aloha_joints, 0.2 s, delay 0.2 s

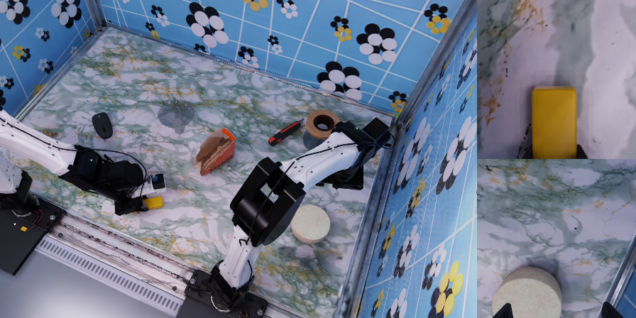R joints -26 105 89 -65 -7 -43, 349 -454 132, 18 3 -98, 29 -96 2, 62. L joints -67 91 40 -15 -6 -13, 140 13 15, 24 -33 -91, -80 -60 0, 29. Camera -190 -422 1011, 49 21 -85, 40 -92 0
[-1.177, 1.588, 0.701, -0.258, -0.110, -0.223, 0.31, -0.450, 1.832, 1.556, -1.141, -0.122, -0.756, 0.66]

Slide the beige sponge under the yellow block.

[-1.177, 1.588, 0.701, -0.258, -0.110, -0.223, 0.24, -0.537, 1.739, 1.409, -1.170, -0.135, -1.093, 0.75]
